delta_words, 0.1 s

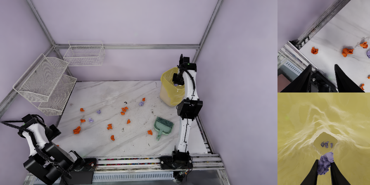R 309 675 648, 4 93 37, 97 5 -23, 26. L -525 777 258, -15 98 13, 65 0 76, 52. Camera 897, 1 78 63, 100 -2 0

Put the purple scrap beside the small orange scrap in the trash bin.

R down 30 away 10 tipnear 2 ccw 3 close 3 L right 0 tipaway 0 open 1
